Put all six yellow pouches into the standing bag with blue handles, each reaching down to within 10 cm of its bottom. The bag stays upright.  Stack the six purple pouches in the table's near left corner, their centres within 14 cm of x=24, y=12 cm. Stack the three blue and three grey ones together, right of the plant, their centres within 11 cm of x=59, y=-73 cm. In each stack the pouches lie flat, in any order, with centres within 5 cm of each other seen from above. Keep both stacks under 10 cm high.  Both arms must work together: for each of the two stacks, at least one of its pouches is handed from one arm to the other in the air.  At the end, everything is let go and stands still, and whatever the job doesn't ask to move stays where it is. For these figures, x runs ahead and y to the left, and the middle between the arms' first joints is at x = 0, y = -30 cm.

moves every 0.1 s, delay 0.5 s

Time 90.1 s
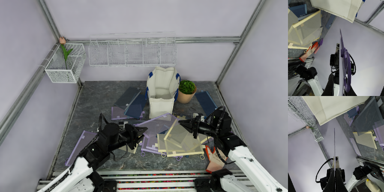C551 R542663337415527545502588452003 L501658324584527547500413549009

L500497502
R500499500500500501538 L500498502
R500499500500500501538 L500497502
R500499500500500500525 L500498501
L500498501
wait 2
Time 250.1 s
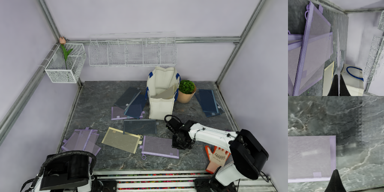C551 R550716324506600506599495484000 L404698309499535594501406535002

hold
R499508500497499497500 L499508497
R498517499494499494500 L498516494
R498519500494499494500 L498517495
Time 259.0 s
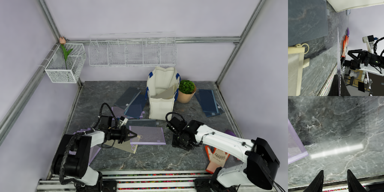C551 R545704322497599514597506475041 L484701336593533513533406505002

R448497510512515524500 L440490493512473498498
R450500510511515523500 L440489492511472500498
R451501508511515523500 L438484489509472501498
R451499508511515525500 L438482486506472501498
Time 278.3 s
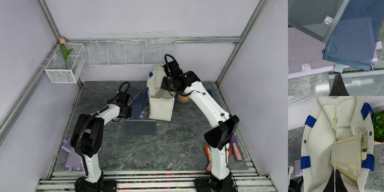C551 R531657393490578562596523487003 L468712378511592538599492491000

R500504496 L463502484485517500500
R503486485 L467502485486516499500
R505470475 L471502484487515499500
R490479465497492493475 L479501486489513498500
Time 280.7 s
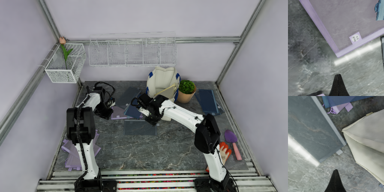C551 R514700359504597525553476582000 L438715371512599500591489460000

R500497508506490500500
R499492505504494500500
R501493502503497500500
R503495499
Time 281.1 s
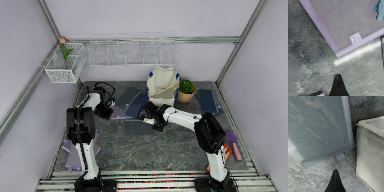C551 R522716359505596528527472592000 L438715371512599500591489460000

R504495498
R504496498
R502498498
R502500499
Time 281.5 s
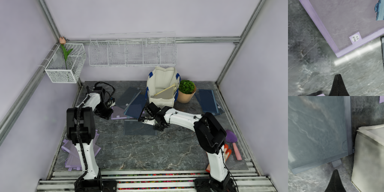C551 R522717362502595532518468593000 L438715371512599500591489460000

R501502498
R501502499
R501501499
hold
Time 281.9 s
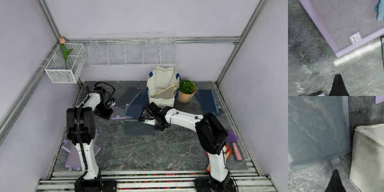C551 R522716362501594534517467593000 L438715371512599500591489460000

hold
R501510500498500498500
R501519500496500496500
R501523500495500496500
R501527500495500495500
R501524501496500496500
R500519502497500497500
R500517501
R500520501
R499518500
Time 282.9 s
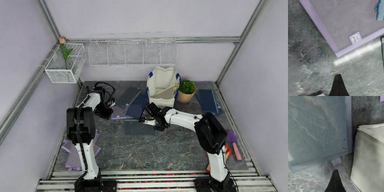C551 R523718362503595532516468593000 L438715371512599500591489460000

R498518499
R492517495498500498500
R485516493498500498500
R470515489498501498500
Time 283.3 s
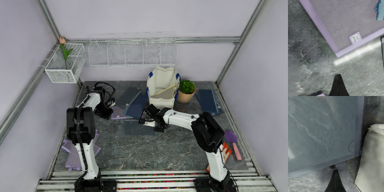C551 R523721361505595530516469594000 L438715371512599500591489460000

R457512485
R449511481
R451513476496502498500
R454514477496503497500
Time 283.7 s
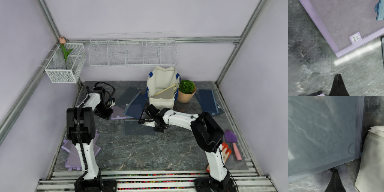C551 R522722361505595531515469594000 L438715371512599500591489460000

R457514477496504497500
R467515480497504496500
R475516481496504496500
R490517487497504495500
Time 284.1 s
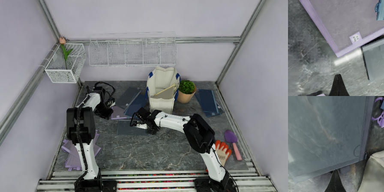C551 R508722358503595532513468594000 L438715371512599500591489460000

R499517492497503495500
R505517494497503495500
R504517495497502496500
R503517495497502496500
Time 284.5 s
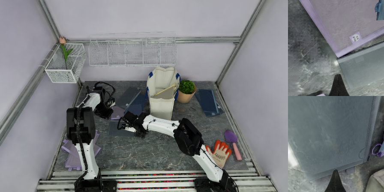C551 R492722353501595532514468594000 L438715371512599500591489460000

R502517496497502497500
R502517496497501497500
R503516495497501497500
R503516495497500497500
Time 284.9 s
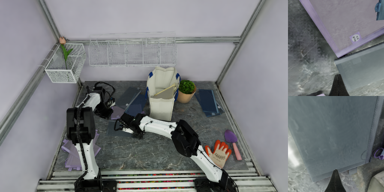C551 R490722351503595532515468594000 L438715371512599500591489460000

R503515496497500498500
R503515496497500498500
R502515496497500498500
R503505499499500499500 L500499498
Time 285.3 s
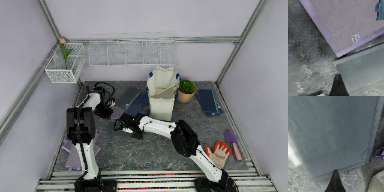C551 R490722351505595532516468593000 L438715371512599500591489460000

R504494502500500501500 L500497495501499500500
R504480502 L500495490501497500500
R504465502 L500493485502495500500
R499462505504490504540 L501491482502494500500
R493461511509480508540 L501488484504493500500
R489465515514472511528 L501491486505493500500
R483463520517468515500 L501497485504493500500
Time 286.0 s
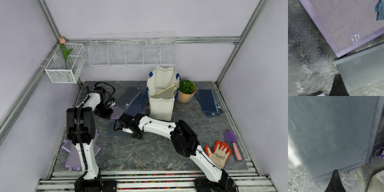C551 R490722351505595532516468593000 L438715371512599500591489460000

R477463523520466518500 L501500487503494499500
R474463523521465519500 L501500489503494499500
R474465521522464519500 L500498493504495499500
R474465518524463519500 L500496495504495499500
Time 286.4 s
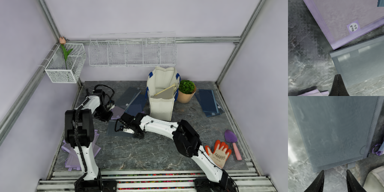C551 R492719350504594533507467594040 L438715365512599499593488464000

R478465514525463519500 L500494498504496499500
R480464510526464520500 L500493499504497499500
R485463504527464520500 L500493499504498499500
R490463499529464521500 L500493499503498499500
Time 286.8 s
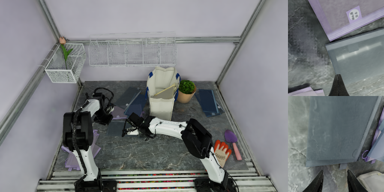C551 R493718353486590541482457588042 L439717360512599499594488468000

R496467493528466519500 L500493499503498499500
R500471489526469517500 L500493499503498499500
R500474489523474514500 L500494499
R500476489519479512500 L500496499
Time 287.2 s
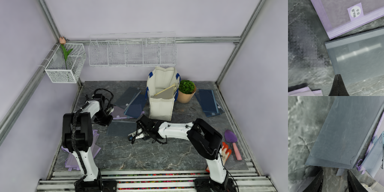C551 R493720354464582544461443572042 L439718360512599501595489470000

R496477493514485509500
R494477496510490507500
R494478499507493506500
R494478500506495506500
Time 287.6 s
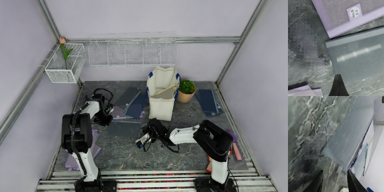C551 R497719350441567545452426547042 L439716359512599503595489471000

R495478501506496507500
R495478501505497507500
R495479502505497506500
R495481503504498505500
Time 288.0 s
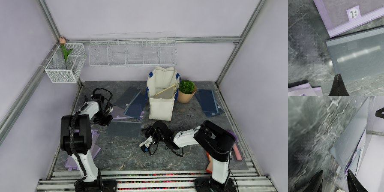C551 R498718348433561543450421534042 L439716359513599504595489472000

R497488503503499503500
R499497501
hold
R501502500
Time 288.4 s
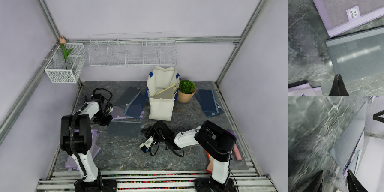C551 R497717347431559542450419532042 L439716359513599504595489472000

R501502500
R501502500
R501502500
R501502500
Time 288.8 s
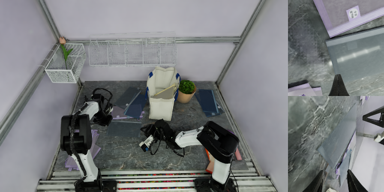C551 R496712348428554543453416528042 L439716359513599504595489472000

R501502500
R501502500
R501502500
R501502500
R501502500
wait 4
L499509501497500500500
L498518502494500500500
L498521502493500500500
L499520502494500500500
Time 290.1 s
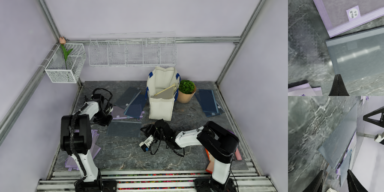C551 R496713348428555543453416528042 L439716359513599504595489472000

L499512502496500500500
L499505504
L499504505
L499504504
L499505504
L499505504
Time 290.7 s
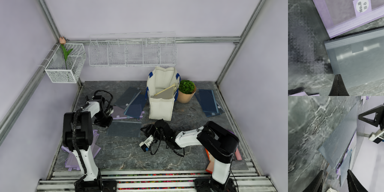C551 R496713348428555543453416528042 L438721358513599498595487473000

L499506503
L499505501
L500505500499500500500
L500506499
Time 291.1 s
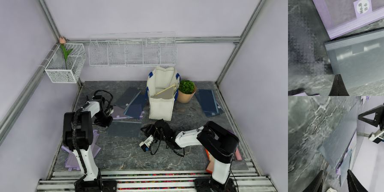C551 R496713348428555543453416528042 L438721359513599498595487473000

L500508498
L501509498
L501509498
L501509497
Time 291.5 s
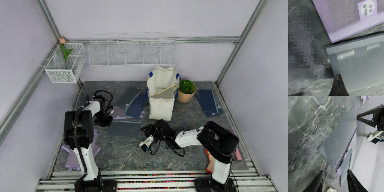C551 R496713348428555543453416528042 L438722360513599497595486473000

L501509497
L501509496
L501508496
L501508496
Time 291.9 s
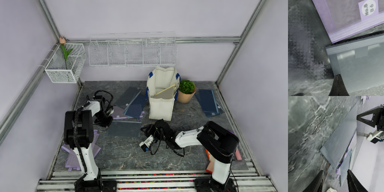C551 R496713348428555543453416528042 L438723360513599497595486473000

L501508495
L501508495
R493508497500504500500 L501508495
R487516494500508500500 L501508495
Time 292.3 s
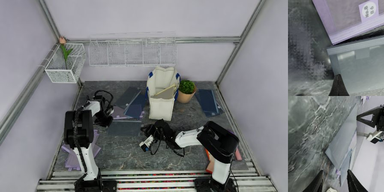C551 R496713348428555543453416528042 L438723360513599498595486473000

R487514495500508500500 L501508495
R488507497500505501500 L501508495
R490495506501504503500 L501508495
R489493510501503503500 L501508495
R482496513501502503500 L501508495
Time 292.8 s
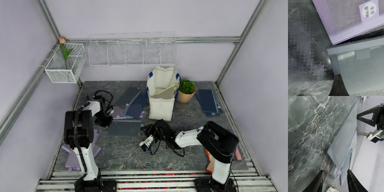C551 R496714348430555545453417529042 L438723360513599498595486473000

R478500516 L501508495
R476503516 L501508495
R477503516 L501508495
R485504509498501499495 L501508495
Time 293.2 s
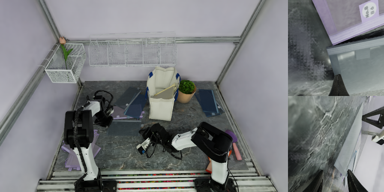C551 R493717347432556547453417531042 L438723360513599498595486473000

R491503504499500499495 L501508495
R497503499 L501508495
R497503499 L501507495
R497503499 L501507495
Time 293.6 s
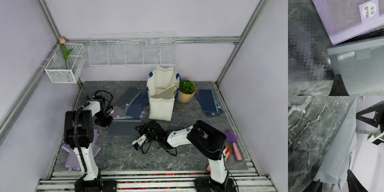C551 R487716352432554549455416530042 L438723360513599498595486473000

R497503499 L501507495
R496494499501500503483 L501507495
R495486500503500505483 L501507495
R494473501505500509478 L501497497
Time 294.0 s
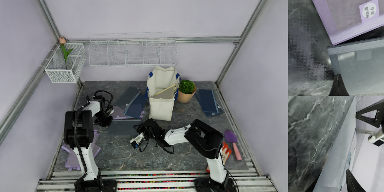C551 R484716354432555549455416531038 L438723360514599498595486473000

R493462502507500512485 L500487499
R495462500506500512481 L492468498497501500500
R501475498502501508491 L483454494496501500500
R504486495500501504500 L476443493496502500500
R505491494 L470438492497502500500
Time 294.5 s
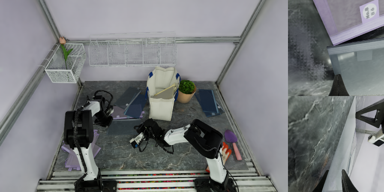C551 R484715355431553550456415530021 L438723361513599498595487473000

R504478495 L480453506502503499540
R504467495 L492470519506504498540
R503468496 L501484515505504498540
R501473497 L505493508502504498521
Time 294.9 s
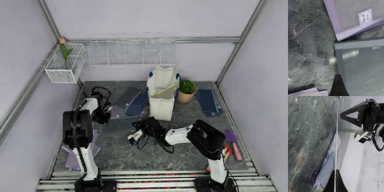C551 R481704357426540553466409522003 L434716363513599498596487474000

R499481498 L505496501500503498513
R499485498 L505495500
R498484499501500503498 L504493500
R498483499502500503498 L504493500
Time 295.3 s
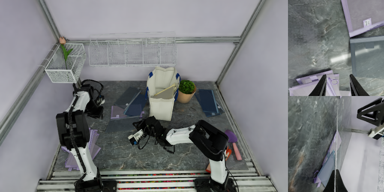C551 R482702356426542553465409524003 L426704368513599502596488474042

R498482499502500504498 L504493501
R498484500502500504498 L503494501
R499490501 L501496500
R499497501 L501497500
